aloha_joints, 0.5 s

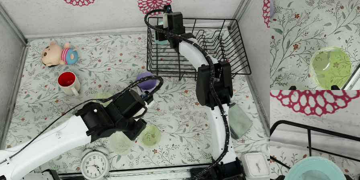R joints 10 144 122 -13 1 2, 675 -177 111, 83 14 -54, 16 -99 -1, 66. L joints -59 86 70 -46 4 -12, 180 -17 167, 20 -44 -87, -76 -63 14, 39. Camera -40 -3 835, 47 -1 -88, -7 -100 -2
[-1.023, 1.498, 1.228, -0.800, 0.062, -0.217, 0.42, 0.182, 2.521, 2.128, -0.219, 0.017, 0.039, 0.70]

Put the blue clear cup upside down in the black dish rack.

[-1.060, 1.550, 1.268, -0.884, -0.007, -0.210, 0.43, 0.190, 2.561, 2.120, -0.145, 0.035, 0.044, 0.47]
